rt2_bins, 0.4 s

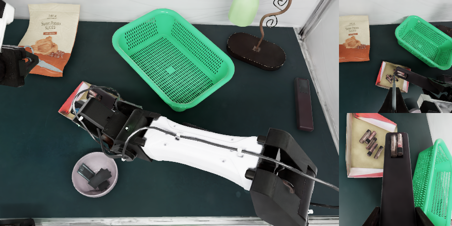R 306 97 128, 70 14 -70, 70 -36 62, 47. L 337 264 303, 68 -31 -66, -27 -95 18, 4. Camera -7 6 728, 47 -5 -88, -1 -100 5

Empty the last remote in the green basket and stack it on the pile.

0 129 131 138 75 109 136 254 128 128 128 128 128 128 255
